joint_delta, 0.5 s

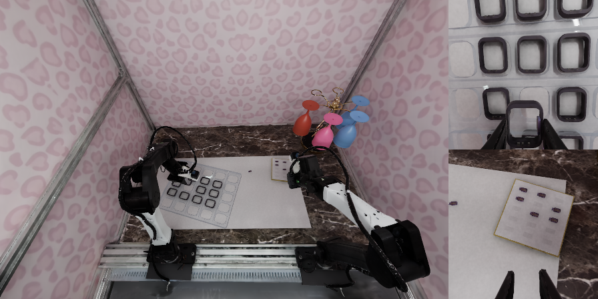R joints 16 72 42 -24 2 3, 315 -221 108, 57 12 -81, 21 -98 0, 27. L joints 6 105 73 -61 17 113, 318 285 64, -4 -30 -95, -95 29 -5, 37. Camera -117 36 887, 60 6 -79, 4 -100 -5

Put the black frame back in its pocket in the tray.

R500500500500500500503 L505513481518511515463
